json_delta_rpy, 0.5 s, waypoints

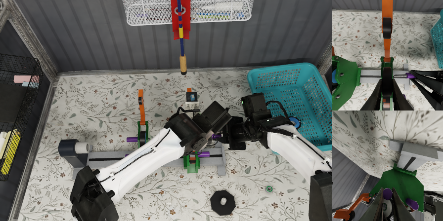R 382 -114 115, 26 61 -75, -94 -2 -34, 17. L 374 -30 178, 56 3 -82, 3 -100 -1, 18. Camera -16 -7 924, 53 7 -85, 2 -100 -7

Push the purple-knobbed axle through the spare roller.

{"right": {"position": {"x": -1.6, "y": 9.3, "z": 0.2}, "rotation": {"roll": -0.1, "pitch": 0.2, "yaw": 0.7}, "grip": 0.12}, "left": {"position": {"x": 0.1, "y": 0.0, "z": -0.2}, "grip": 0.17}}
